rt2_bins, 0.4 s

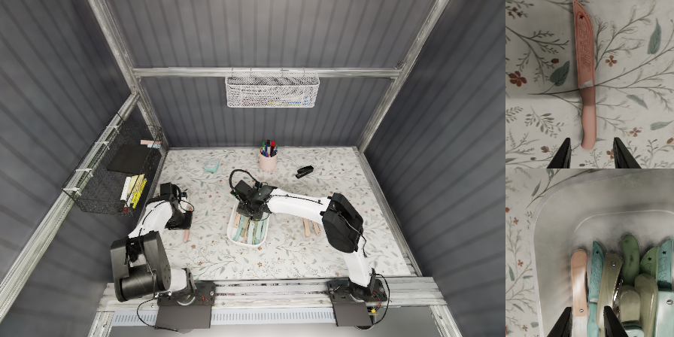R 297 92 82, 35 23 -91, -23 -92 -33, 25. L 243 352 64, 16 -2 -99, 0 -100 2, 35. Camera -129 68 880, 64 -1 -77, -2 -100 0

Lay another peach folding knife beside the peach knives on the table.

0 139 135 106 129 127 128 185 128 128 128 128 128 128 155
